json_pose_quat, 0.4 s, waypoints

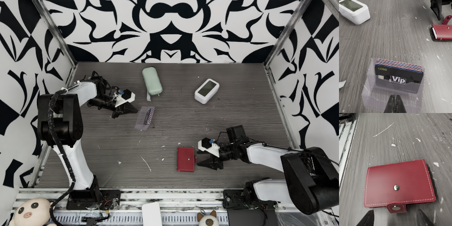R 158 -121 40, 0 83 -55, 98 -11 -16, 49. L 359 166 98, -2 -86 -50, -100 2 2, 0. Camera -93 18 839, 51 -1 -86, 0 -100 1
{"right": {"position": [0.158, -0.121, 0.040], "rotation": [0.365, -0.680, -0.560, -0.301], "gripper": 0.049}, "left": {"position": [0.359, 0.166, 0.098], "rotation": [0.361, 0.610, -0.616, 0.344], "gripper": 0.000}}

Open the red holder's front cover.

{"right": {"position": [0.163, -0.122, 0.046], "rotation": [0.439, -0.752, -0.446, -0.207], "gripper": 0.050}, "left": {"position": [0.358, 0.166, 0.098], "rotation": [0.360, 0.611, -0.616, 0.344]}}
